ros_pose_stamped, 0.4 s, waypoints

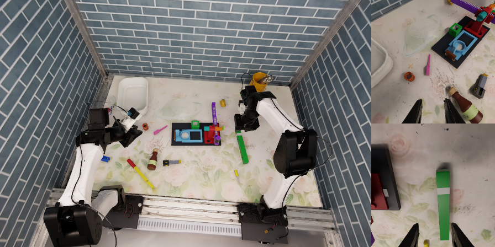R 362 -219 100, 2 3 -100, 9 -100 -3, 40. L 270 252 183, 55 -50 -67, -67 -74 0, 30. Camera -107 35 911, 51 2 -86, 7 -100 2
right_pose: {position: {x: 0.3616, y: -0.2186, z: 0.1003}, orientation: {x: -0.999, y: -0.045, z: -0.010, w: 0.017}}
right_gripper: {position: 0.0404}
left_pose: {position: {x: 0.2702, y: 0.2516, z: 0.1829}, orientation: {x: 0.853, y: -0.331, z: 0.376, w: 0.145}}
left_gripper: {position: 0.0298}

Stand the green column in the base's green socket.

right_pose: {position: {x: 0.3658, y: -0.2318, z: 0.0732}, orientation: {x: -0.998, y: -0.069, z: -0.005, w: -0.004}}
right_gripper: {position: 0.0439}
left_pose: {position: {x: 0.2704, y: 0.2513, z: 0.1836}, orientation: {x: 0.853, y: -0.331, z: 0.376, w: 0.145}}
left_gripper: {position: 0.0303}
